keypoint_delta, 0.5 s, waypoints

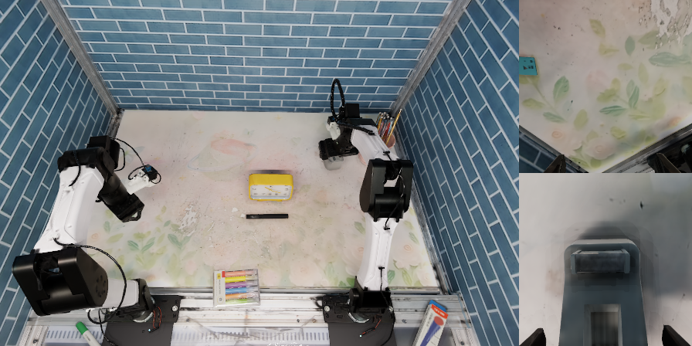R 291 870 622, -6 95 30, 98 0 19, 82. L -351 749 333, 0 100 0, 76 0 -65, 63. Camera 909, 2 85 52, 100 -2 0

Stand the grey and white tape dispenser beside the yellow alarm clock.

R500508501561501508439501484 L500500500503500497496500503
